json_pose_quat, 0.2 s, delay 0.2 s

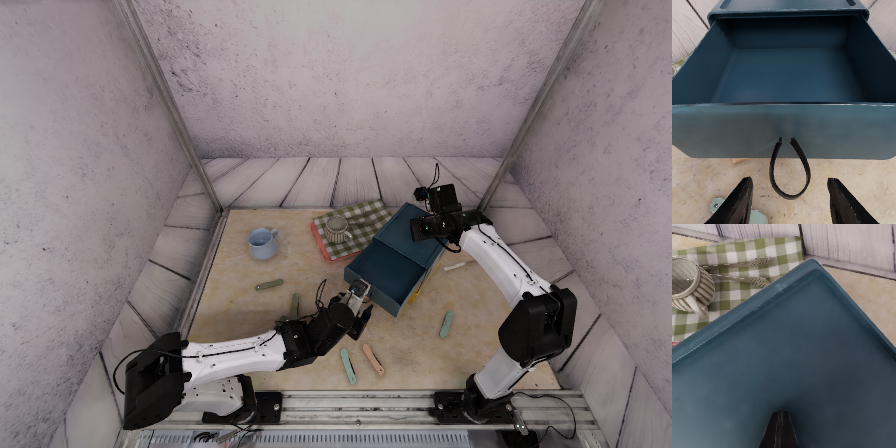R 441 -191 237, 61 16 -78, 25 -97 -1, 2. L 215 -10 192, 70 -58 -42, -64 -77 0, 46. Camera -129 57 903, 66 0 -75, 0 -100 0
{"right": {"position": [0.441, -0.191, 0.237], "rotation": [0.047, -0.936, -0.117, -0.330], "gripper": 0.002}, "left": {"position": [0.215, -0.010, 0.192], "rotation": [0.180, 0.793, -0.286, 0.507], "gripper": 0.046}}

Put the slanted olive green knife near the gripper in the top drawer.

{"right": {"position": [0.403, -0.206, 0.278], "rotation": [0.052, -0.947, -0.045, -0.314], "gripper": 0.042}, "left": {"position": [0.171, 0.067, 0.204], "rotation": [0.085, 0.763, -0.437, 0.469], "gripper": 0.047}}
